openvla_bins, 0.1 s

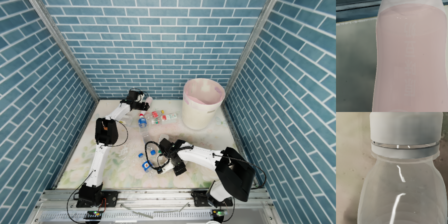R 45 324 731, 1 64 76, -45 -68 58, 86. L -204 -47 1032, 31 3 95, 95 10 -31, 85. Camera 797, 1 -64 -77

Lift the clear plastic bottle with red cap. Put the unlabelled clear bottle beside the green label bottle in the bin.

128 128 128 128 128 128 229 128 128 128 128 128 128 227
